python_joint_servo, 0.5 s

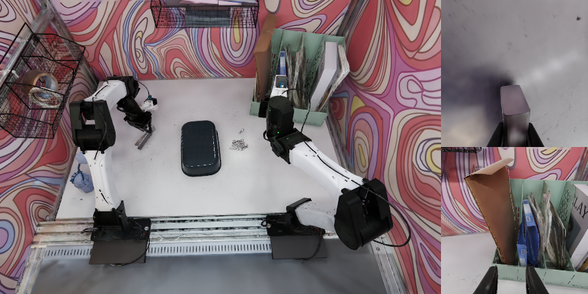R joints 24 66 41 13 31 5, 376 -237 275, 97 -14 -18, -15 -99 1, 28. L joints -1 130 104 -71 12 27, 407 262 42, -12 -21 -97, -43 -87 24, 22. Camera -187 -44 882, 51 -1 -86, -3 -100 -1
right.servo_j([0.413, 1.150, 0.723, 0.220, 0.540, 0.093])
right.gripper.move(0.028)
left.servo_j([-0.021, 2.264, 1.821, -1.247, 0.218, 0.469])
left.gripper.move(0.022)

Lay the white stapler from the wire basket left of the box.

left.servo_j([-0.022, 2.269, 1.812, -1.286, 0.221, 0.468])
left.gripper.move(0.012)
